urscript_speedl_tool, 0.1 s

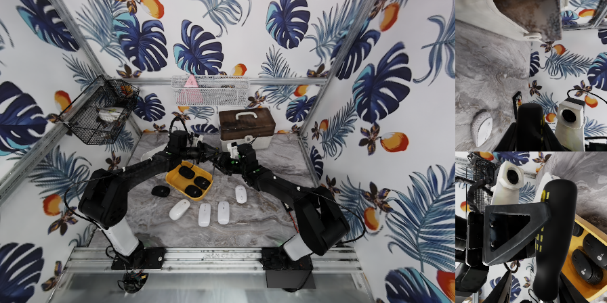R -67 581 410, -87 29 39, 33 95 2, 45. L -63 591 471, 89 34 31, 34 -94 6, 28. Camera 796, 0 78 63, 100 0 0

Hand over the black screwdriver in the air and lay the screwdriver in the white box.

speedl(in_tool([-0.036, 0.040, -0.148, -0.17, -0.16, -0.04]), a=5) # right
rq_move(130) # right
speedl(in_tool([-0.036, -0.058, -0.142, 0.26, -0.23, 0.11]), a=5) # left
rq_move(255) # left
